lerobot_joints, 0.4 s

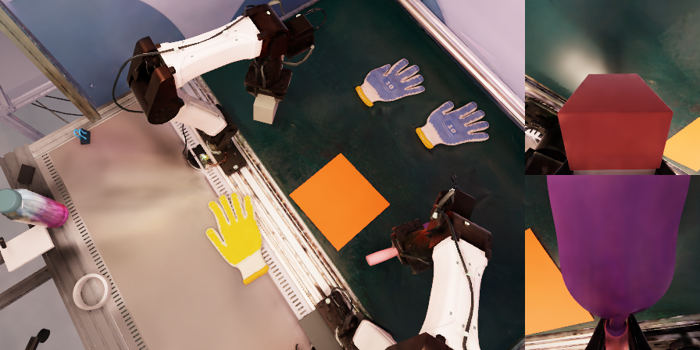R joints 27 83 59 -68 -2 39, 203 -205 92, -5 1 -100, -24 -97 0, 20. L joints -1 65 57 -81 2 -43, 160 292 136, 0 -2 -100, 65 -76 2, 50. Camera -103 -73 898, 16 24 -96, 83 -56 0
{"right_j1.pos": 26.7, "right_j2.pos": 83.0, "right_j3.pos": 58.9, "right_j4.pos": -68.4, "right_j5.pos": -1.8, "right_j6.pos": 38.9, "right_grip.pos": 20, "left_j1.pos": -1.2, "left_j2.pos": 65.3, "left_j3.pos": 56.7, "left_j4.pos": -81.0, "left_j5.pos": 1.7, "left_j6.pos": -43.3, "left_grip.pos": 50}

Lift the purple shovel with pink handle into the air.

{"right_j1.pos": 26.4, "right_j2.pos": 81.8, "right_j3.pos": 59.3, "right_j4.pos": -70.1, "right_j5.pos": -1.4, "right_j6.pos": 37.8, "right_grip.pos": 0, "left_j1.pos": -16.4, "left_j2.pos": 72.5, "left_j3.pos": 60.7, "left_j4.pos": -77.9, "left_j5.pos": -0.9, "left_j6.pos": -59.6, "left_grip.pos": 36}
